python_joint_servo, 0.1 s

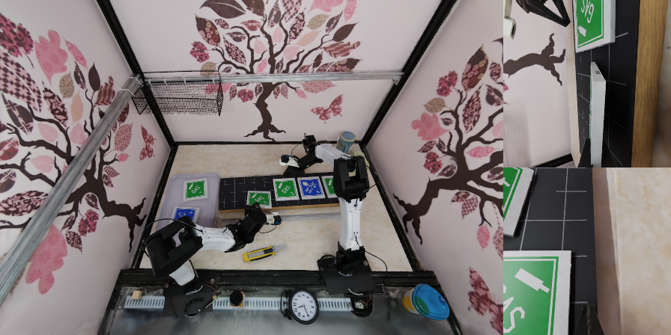R joints 4 127 98 -53 -44 -81, 439 -155 63, 4 70 -71, 100 -5 1, 0. L joints -64 93 33 27 -39 63, 266 14 88, 86 -29 -41, -41 6 -91, 5. Camera -148 54 902, 61 -4 -79, -10 -99 -3
right.servo_j([0.069, 2.224, 1.706, -0.929, -0.770, -1.406])
right.gripper.move(0.000)
left.servo_j([-1.109, 1.621, 0.572, 0.478, -0.687, 1.098])
left.gripper.move(0.005)

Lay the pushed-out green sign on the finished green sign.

left.servo_j([-1.105, 1.588, 0.575, 0.443, -0.667, 1.106])
left.gripper.move(0.000)
